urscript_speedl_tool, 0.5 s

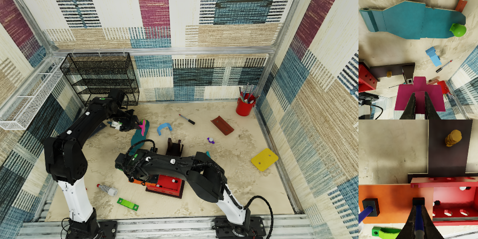R -141 803 321, 6 97 25, 98 0 -22, 10. L -211 709 536, 49 85 18, 5 -24 97, 11. Camera 881, -1 77 63, 100 2 0

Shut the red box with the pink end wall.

speedl(in_tool([0.001, 0.024, 0.000, 0.00, 0.00, 0.00]), a=5) # right
rq_move(255) # right
speedl(in_tool([0.000, 0.000, 0.000, 0.00, 0.00, 0.00]), a=5) # left
rq_move(255) # left
